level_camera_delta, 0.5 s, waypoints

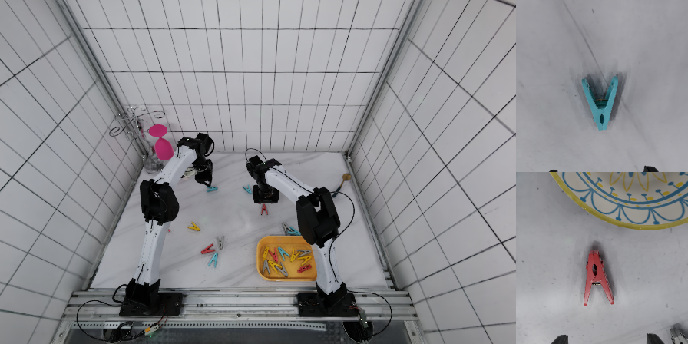R 34 799 505, 2 99 12, 100 -2 -3, 47. L -230 800 626, 9 99 11, -8 -11 99, 46. Camera 887, 0 77 64, 100 0 0

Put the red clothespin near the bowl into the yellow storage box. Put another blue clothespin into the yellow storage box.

R495522500497491502500 L499523499492497498501
